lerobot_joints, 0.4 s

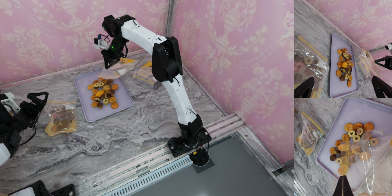R joints 19 127 129 -72 -24 -7, 445 -72 196, 15 49 -86, 53 -77 -35, 3. L joints 1 60 28 11 26 -44, 335 233 191, 83 -43 -35, -2 -65 76, 95. Camera -200 -9 712, 58 -25 -78, -40 -92 -1
{"right_j1.pos": 19.4, "right_j2.pos": 126.6, "right_j3.pos": 128.8, "right_j4.pos": -72.1, "right_j5.pos": -23.8, "right_j6.pos": -6.6, "right_grip.pos": 3, "left_j1.pos": 0.8, "left_j2.pos": 60.3, "left_j3.pos": 27.9, "left_j4.pos": 10.5, "left_j5.pos": 26.3, "left_j6.pos": -44.0, "left_grip.pos": 100}

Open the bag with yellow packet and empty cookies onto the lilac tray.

{"right_j1.pos": 19.4, "right_j2.pos": 126.6, "right_j3.pos": 128.9, "right_j4.pos": -72.1, "right_j5.pos": -23.8, "right_j6.pos": -6.6, "right_grip.pos": 0, "left_j1.pos": 1.9, "left_j2.pos": 58.2, "left_j3.pos": 27.3, "left_j4.pos": 8.6, "left_j5.pos": 25.4, "left_j6.pos": -39.8, "left_grip.pos": 100}
